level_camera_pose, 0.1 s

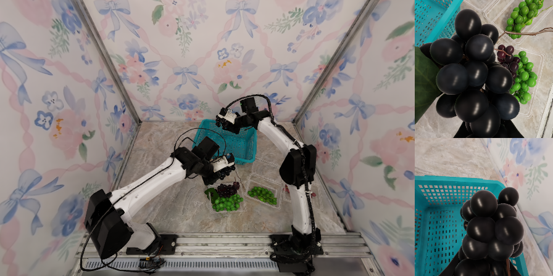R 105 615 588, -61 68 41, 37 -22 90, 32. L 42 617 290, 46 87 17, 33 1 -94, 24. Camera 797, 0 78 63, 100 0 0
R526654397439568541537478590032 L510654323546587517533501406024

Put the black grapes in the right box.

R533651393449567554557479579024 L510654323546587517533501406017
